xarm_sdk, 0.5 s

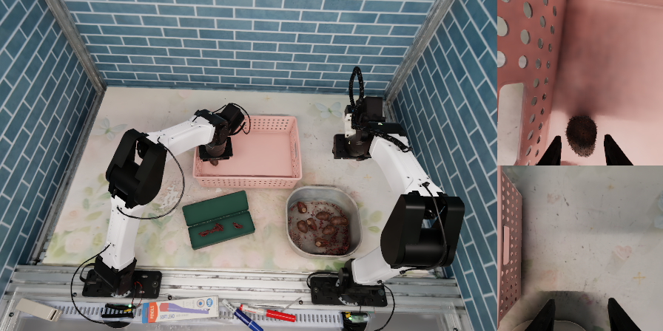R 373 -304 148, 45 2 -89, 4 -100 0, 48. L 406 91 42, 28 13 -95, 20 -98 -7, 39. Camera -143 -18 877, 53 -1 -85, 3 -100 2
right.set_servo_cartesian([373.4, -303.5, 147.6, -179.7, -26.8, 2.2])
right.set_gripper_position(440)
left.set_servo_cartesian([406.4, 90.8, 41.7, -175.6, -17.5, 10.2])
left.set_gripper_position(362)

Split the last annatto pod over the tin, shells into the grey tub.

right.set_servo_cartesian([373.6, -303.5, 147.6, -179.8, -26.8, 2.3])
right.set_gripper_position(444)
left.set_servo_cartesian([406.1, 92.2, 33.6, -174.9, -16.8, 9.8])
left.set_gripper_position(348)
